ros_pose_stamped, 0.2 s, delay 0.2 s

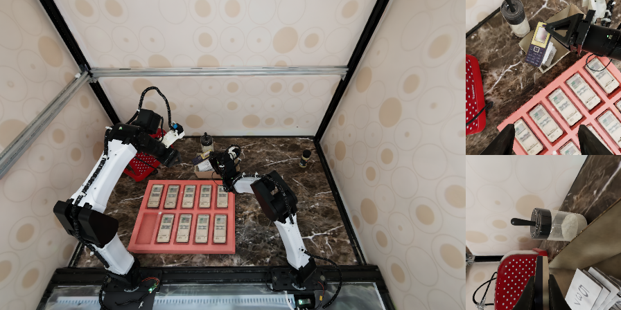R 516 34 118, 87 43 -25, -13 -29 -95, 14. L 380 169 269, 37 -31 -88, -64 -77 0, 64. Camera -129 -55 885, 64 -1 -77, -1 -100 0
right_pose: {position: {x: 0.5160, y: 0.0337, z: 0.1181}, orientation: {x: -0.710, y: 0.346, z: -0.374, w: 0.485}}
right_gripper: {position: 0.0142}
left_pose: {position: {x: 0.3800, y: 0.1695, z: 0.2687}, orientation: {x: 0.910, y: -0.331, z: 0.235, w: 0.083}}
left_gripper: {position: 0.0637}

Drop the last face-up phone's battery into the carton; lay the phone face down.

right_pose: {position: {x: 0.5163, y: 0.0354, z: 0.1202}, orientation: {x: -0.690, y: 0.376, z: -0.352, w: 0.508}}
right_gripper: {position: 0.0000}
left_pose: {position: {x: 0.3798, y: 0.1695, z: 0.2686}, orientation: {x: 0.910, y: -0.331, z: 0.235, w: 0.083}}
left_gripper: {position: 0.0640}
